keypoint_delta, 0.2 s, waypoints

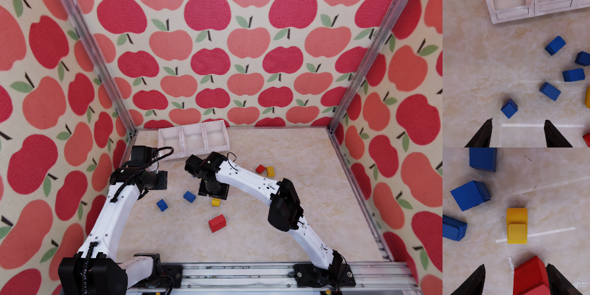R -44 781 398, 1 99 11, 98 1 -21, 67. L -260 698 419, 0 87 49, 100 0 -1, 56. Camera 883, -2 77 64, 100 2 0

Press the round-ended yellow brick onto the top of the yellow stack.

R496511505500501511510498512 L500500500505500500496500500
